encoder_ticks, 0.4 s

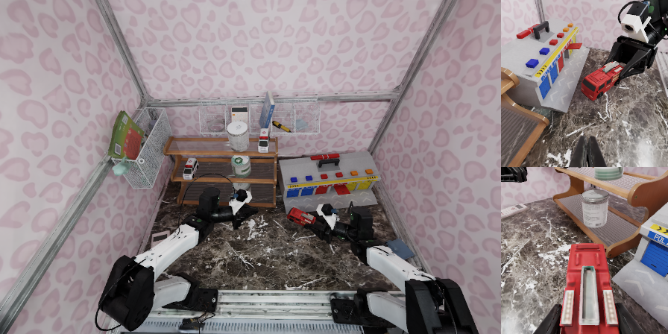R joints 6 67 22 15 -52 -23, 269 -141 138, 44 84 -31, 88 -47 -4, 41. L joints -21 67 36 7 47 17, 266 75 205, 32 -90 -29, -94 -35 5, 0. Camera -133 25 898, 66 9 -74, 8 -100 -5
2116,2813,2294,2220,1455,1787,41,1814,2813,2454,2123,2582,2238,0

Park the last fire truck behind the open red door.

2079,2829,2179,2488,1665,1919,0,1727,2818,2530,2022,2256,2127,0
